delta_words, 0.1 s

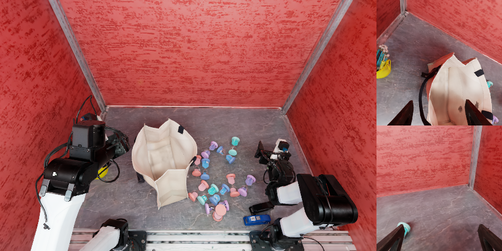R 396 733 486, 15 6 99, 99 7 -15, 93. L -227 529 357, 1 64 77, 88 -37 29, 63. Camera 888, 2 77 63, 100 -2 0

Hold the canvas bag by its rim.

L right 6 down 25 near 40 tipnear 13 ccw 6 tipright 6 close 8
